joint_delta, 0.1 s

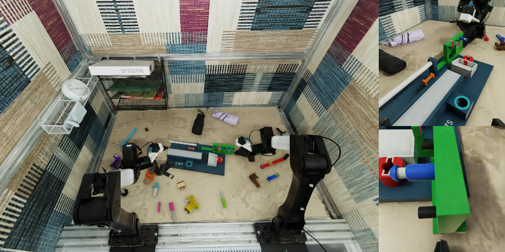R joints -4 116 63 -24 -54 -75, 375 -191 24, 17 79 -58, 98 -22 -1, 0. L joints 3 87 26 29 67 31, 309 168 125, 39 -89 -22, -92 -40 -2, 89. Camera -109 69 863, 63 0 -78, -2 -100 -1

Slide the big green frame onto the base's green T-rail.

R500499506492494498500
